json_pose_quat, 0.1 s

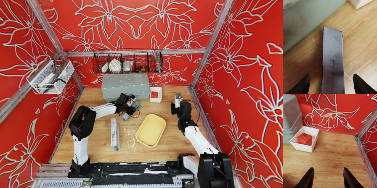R 367 -307 196, 94 -4 -35, 1 -99 13, 49. L 432 30 51, 47 -35 -81, -60 -80 -1, 72. Camera -134 -63 859, 67 0 -74, -3 -100 -3
{"right": {"position": [0.367, -0.307, 0.196], "rotation": [0.052, 0.820, 0.042, 0.568], "gripper": 0.049}, "left": {"position": [0.432, 0.030, 0.051], "rotation": [0.093, 0.902, -0.304, 0.292], "gripper": 0.072}}

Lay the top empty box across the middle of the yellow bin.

{"left": {"position": [0.425, 0.032, 0.041], "rotation": [0.091, 0.907, -0.301, 0.280]}}
